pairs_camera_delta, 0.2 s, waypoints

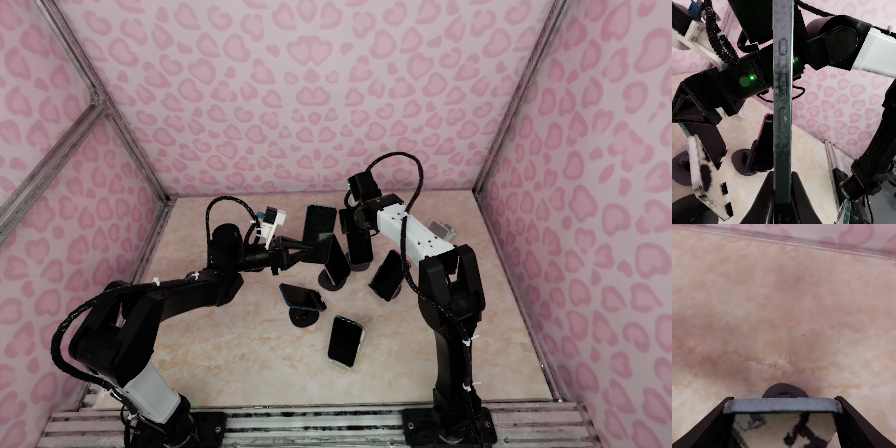R 60 -8 967, -15 10 98, 97 -16 17, 72. L -68 61 797, 98 -14 12, 16 32 -93, 8. Camera 882, -2 -64 -77

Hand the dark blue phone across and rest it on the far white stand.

R: position x=+0 y=-2 z=+0 rotation rx=+0.2 ry=+0.2 rz=+0.0 grip=-11 | L: position x=+0 y=+0 z=+0 grip=-8
